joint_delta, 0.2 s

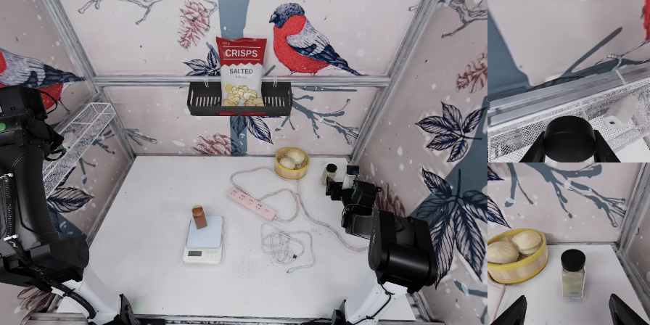R joints -16 103 44 46 -16 -4, 480 -395 135, 97 1 -23, 1 -100 0, 78. L joints 23 101 135 -77 -30 -38, 336 536 409, 38 71 -59, 92 -36 17, 42. Camera -88 -37 802, 70 2 -71, 2 -100 -1

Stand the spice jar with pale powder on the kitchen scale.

R485558521522471493501 L500500502498499500458
